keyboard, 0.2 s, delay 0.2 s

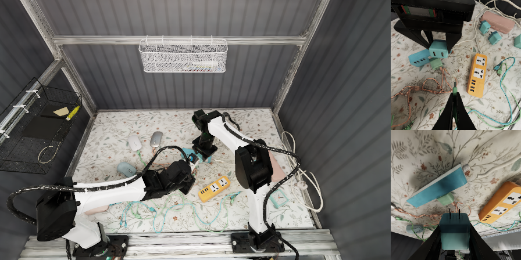R 25 775 466, -17 98 -9, 72 6 -69, 41. L -22 756 356, 46 72 52, 75 -1 -66, 7. Camera 885, 0 78 63, 100 0 0

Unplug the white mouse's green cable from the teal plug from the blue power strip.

R> a3 r1 s5 k1 j1 x41 L> f1 x7
